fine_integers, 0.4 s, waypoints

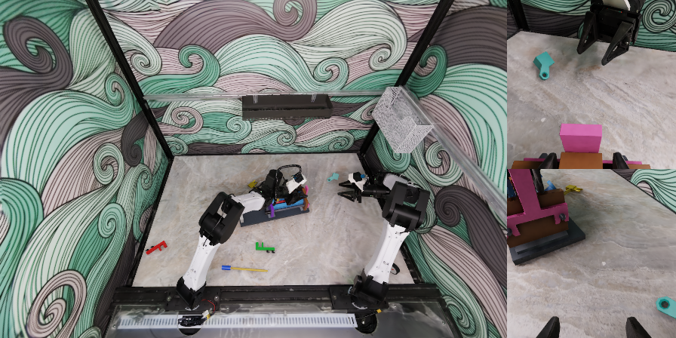R 434 -342 80, 32 88 -36, 94 -33 3, 49. L 402 -151 109, 19 -93 -33, -97 -22 5, 42. Camera -114 61 905, 64 1 -77, -1 -100 -2
43392,-34175,7974,-17517,-12734,-12344,4912,40154,-15097,10890,16480,-12743,11281,4224

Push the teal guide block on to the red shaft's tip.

43366,-34200,7988,-17432,-12812,-12365,5018,40250,-15256,12658,16034,-12779,11740,4204
